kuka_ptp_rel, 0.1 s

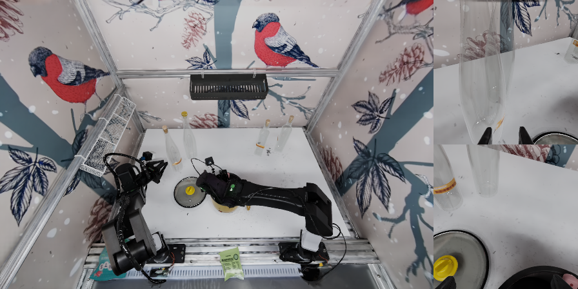R joints 68 105 82 -26 41 31, 277 89 177, 79 22 -58, 31 -95 5, 82. L joints 28 73 31 19 59 16, 344 317 180, 81 -54 -22, -54 -84 7, 24. Camera -125 70 879, 64 -1 -77, -1 -100 0

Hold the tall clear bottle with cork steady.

R: PTP_REL {A1 -1.73, A2 2.85, A3 0.83, A4 8.83, A5 -5.19, A6 -5.13}
L: PTP_REL {A1 1.02, A2 9.03, A3 0.07, A4 8.34, A5 3.04, A6 1.34}
L: GRIP(22.8)
